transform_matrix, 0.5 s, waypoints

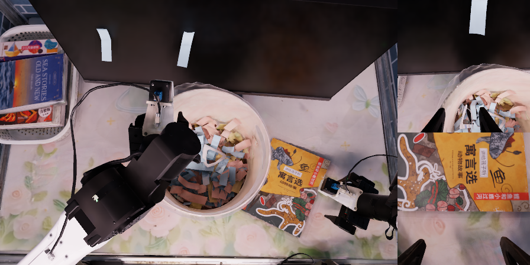R 197 -352 71, 16 37 -91, 91 -42 -1, 89. L 335 62 348, 77 -8 -63, -10 -99 -1, 40. Camera 154 -1 938, 25 1 -97, 1 -100 0
right matrix: 0.388 0.908 0.159 0.197 0.828 -0.420 0.373 -0.352 0.405 -0.013 -0.914 0.071; gripper: 0.089
left matrix: 0.626 -0.104 0.773 0.335 -0.069 -0.995 -0.077 0.062 0.777 -0.005 -0.629 0.348; gripper: 0.040

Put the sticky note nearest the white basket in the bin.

right matrix: 0.389 0.907 0.160 0.197 0.828 -0.420 0.372 -0.352 0.405 -0.012 -0.914 0.071
left matrix: 0.465 -0.075 0.882 0.415 -0.044 -0.997 -0.061 0.176 0.884 -0.011 -0.467 0.380; gripper: 0.044
